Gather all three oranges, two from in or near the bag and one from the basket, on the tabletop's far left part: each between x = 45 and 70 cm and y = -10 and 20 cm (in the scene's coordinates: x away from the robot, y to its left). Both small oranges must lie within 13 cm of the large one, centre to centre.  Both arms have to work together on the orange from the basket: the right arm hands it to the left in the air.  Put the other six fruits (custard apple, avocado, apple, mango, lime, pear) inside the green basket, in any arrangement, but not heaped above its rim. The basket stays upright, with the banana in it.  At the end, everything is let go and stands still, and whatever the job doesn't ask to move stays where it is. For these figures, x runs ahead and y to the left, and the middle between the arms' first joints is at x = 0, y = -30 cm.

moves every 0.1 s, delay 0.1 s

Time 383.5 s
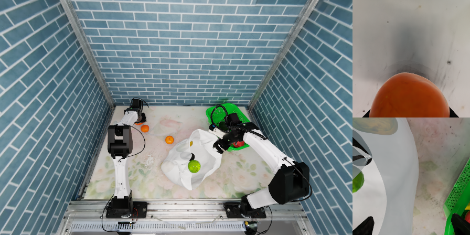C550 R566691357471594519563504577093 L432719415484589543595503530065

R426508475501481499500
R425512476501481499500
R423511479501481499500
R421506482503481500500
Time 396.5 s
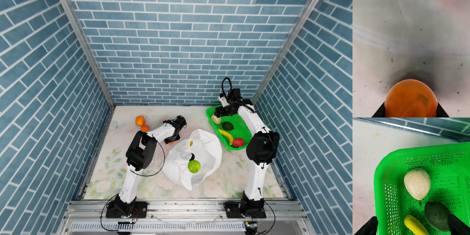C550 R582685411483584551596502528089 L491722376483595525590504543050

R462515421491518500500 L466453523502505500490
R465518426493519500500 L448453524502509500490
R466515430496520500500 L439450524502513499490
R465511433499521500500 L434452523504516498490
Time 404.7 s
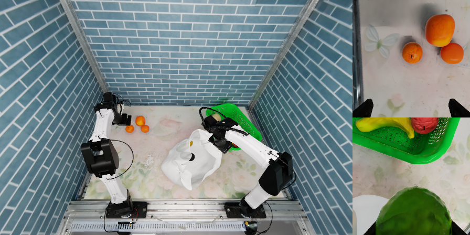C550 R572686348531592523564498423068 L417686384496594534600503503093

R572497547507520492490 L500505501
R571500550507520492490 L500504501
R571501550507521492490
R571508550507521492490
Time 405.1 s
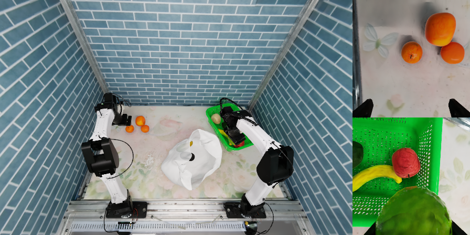C550 R593687359540590517544497410068 L417688384496594533600503503093

R570514548507522492490
R560528540506519492490
R550538535506517492490
R533540524506511494490
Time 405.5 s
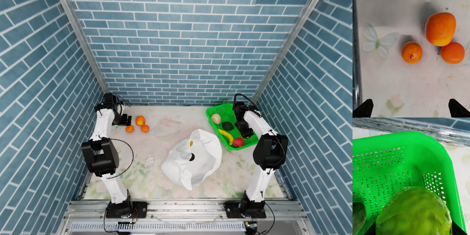C550 R616697374548588506518497402068 L417688384496594533600503503093

R521537520507506495490
R511528514507503495490
R505528507504502496490
R502520504502501497490
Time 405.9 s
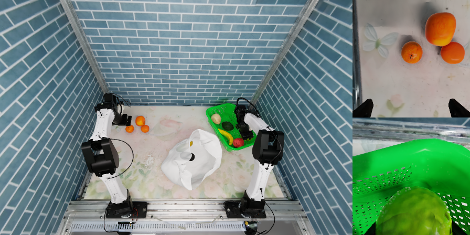C550 R623708379550586506512500401068 L417688384496594533600503503093

R502509504502501497490
R502500504503501497490
R502497502503501497490
R502497501502501497490
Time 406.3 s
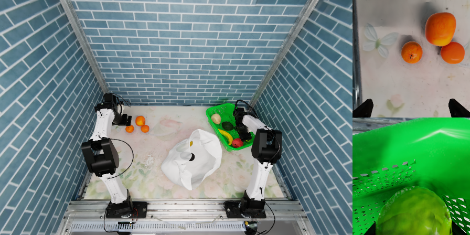C550 R623714380550586506512500401068 L417688384496594533600503503093

R502498500501501497490
R502497499501501497490
R502497499
R501497499
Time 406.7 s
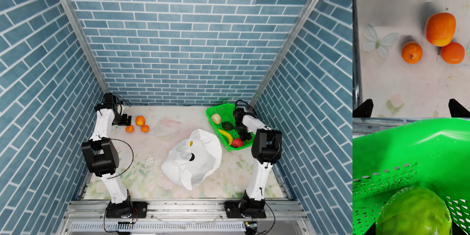C550 R623714380551585507511501401068 L417688385496594533600503503093

R500497500
R499497501
R499497501
R499497501
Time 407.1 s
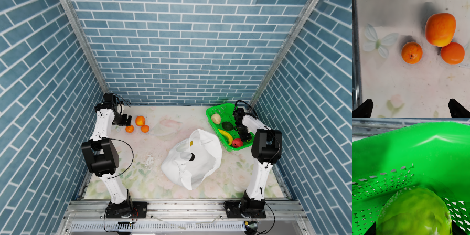C550 R623714380553585506510501401068 L417688385496594534600503503093

R499497501
R499498500
R499498501
R500498500
R500498500
R500498500
R500498500
R500498500
R500498500
R500498500
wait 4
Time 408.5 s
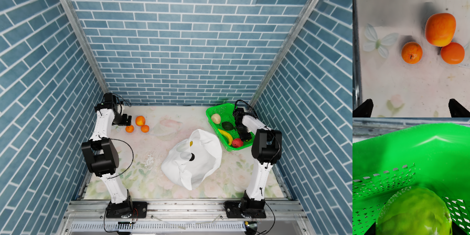C550 R623713380553585507511502401068 L417688385496594534600503503093

hold
R500500500500500500517
R500499500500500500517
R500499500500500500515
R500498500
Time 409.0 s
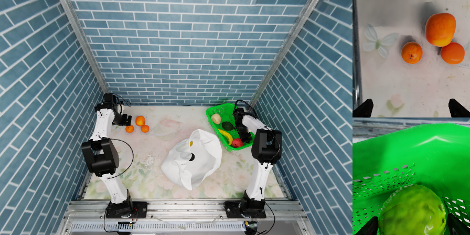C550 R623713380553585507511502401083 L417688385496594534600503503093

R497485499
R493472499
R483456497500496500500
R475444497501493501500
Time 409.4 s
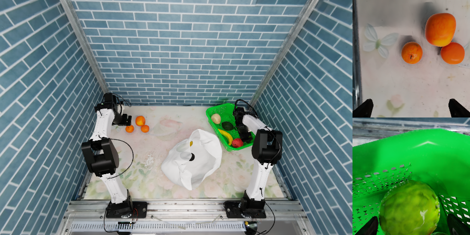C550 R622710379553585507511501401083 L417688385496594534600503503093

R467448490500480502500
R463458486498469502500
R459474483495460503500
R455487485494455504500
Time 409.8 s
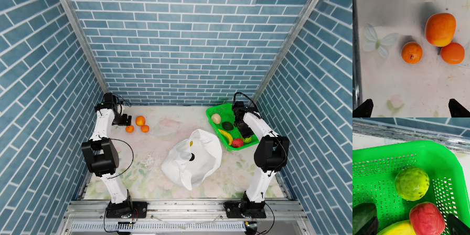C550 R614692376551584519530504405083 L417688385496594534600503503093

R451497490494452504500
R448502492495451504500
R446503494496450505500
R445504495497450505500
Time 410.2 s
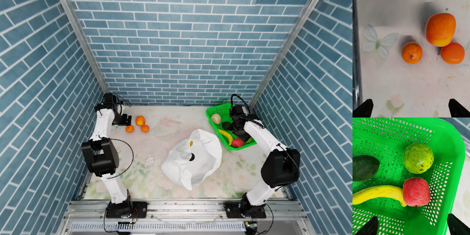C550 R604689369539586532564499423083 L417688385496594534600503503093

R444505495497450505500
R443507493498450505500
R442507492497450505500
R442507491497449504500
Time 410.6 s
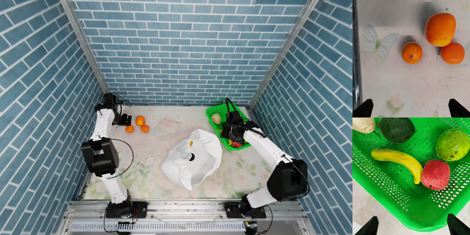C550 R590689364517589542594499465083 L417688385496594534600503503093

R441506491498449504500
R440507490498449504500
R440507488497449504500
R440505487497449504500
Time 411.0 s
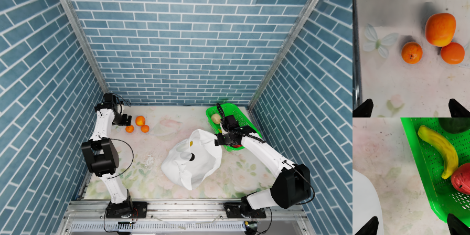C550 R576691360496591541599499512083 L417688385496594534600503503093

R441506485497449503500
R441507484497449503500
R441509483496449502500
R441510483496449502500
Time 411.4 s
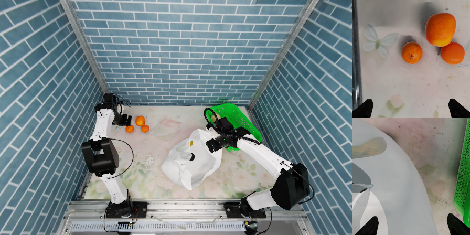C550 R561692357480592532583499556083 L417688385496594534600503503093

R440509484496449502500
R440508483496449502500
R446510485496454502500
R454514486496458502500
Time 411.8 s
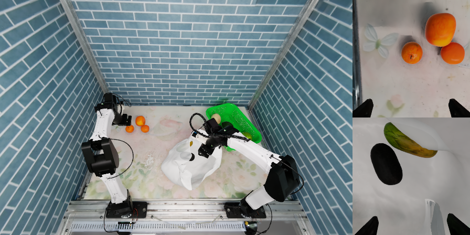C550 R545695354471594517548499588083 L417688385496594534600503503093

R469512491496471503500
R480507495497482503500
R485502498497490504500
R486501499497493505500
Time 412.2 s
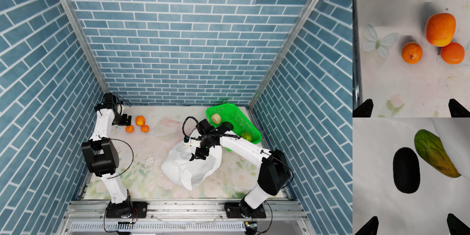C550 R538698352470595508524500597083 L417688385496594534600503503093

R486501499496495505500
R487501499496496505500
R489502499496497504500
R493502498497498503500
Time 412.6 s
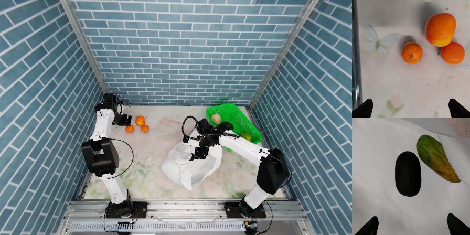C550 R536698352467594506520501598083 L417688385496594534600503503093

R496501498
R498500499
hold
hold
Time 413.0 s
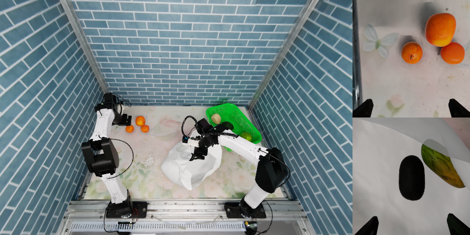C550 R534698352465594503519504598083 L417688385496594534600503503093

hold
R496510502501500499496
R493519503
R488533504
R487543505
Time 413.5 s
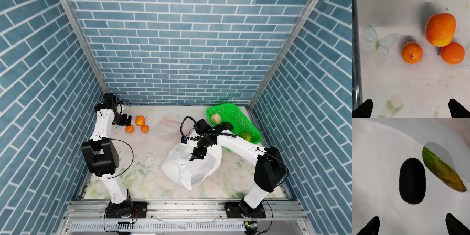C550 R532700352465594503517503598080 L417688385496594534600503503093

R488548504
R488546506501503499500
R490537507502504500500
R492530507503504500500
